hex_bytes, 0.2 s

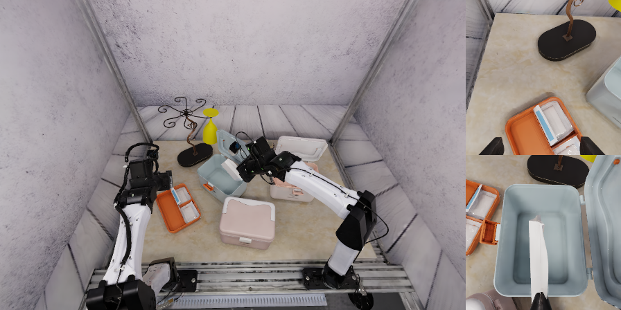R 30 653 481, -51 73 45, 63 -3 77, 1. L -280 655 446, -6 65 75, 100 0 8, 60. Camera 900, 1 76 65, 100 -1 0

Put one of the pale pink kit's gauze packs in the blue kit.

800800800800800800FFF800800800800800800582
